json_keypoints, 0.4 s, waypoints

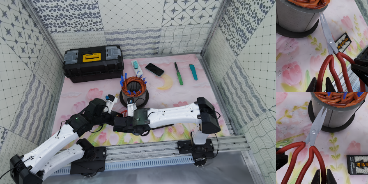R 142 33 174, 63 8 -77, 16 -99 2, 8. L 159 108 161, 35 -66 -67, -48 -74 48, 13. Camera -192 20 930, 54 -2 -84, -7 -100 -2
{"right": {"points": [66.8, 23.3, 267.1, 140.0, 47.4, 174.1, 144.5, 19.5, 174.7]}, "left": {"points": [117.2, 187.3, 241.3, 151.4, 96.1, 169.3, 167.1, 120.4, 153.5]}}

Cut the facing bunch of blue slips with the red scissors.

{"right": {"points": [67.9, 21.7, 268.3, 141.6, 43.1, 175.6, 145.0, 23.4, 175.9]}, "left": {"points": [118.5, 188.8, 241.0, 155.2, 102.0, 166.0, 165.0, 116.7, 156.5]}}
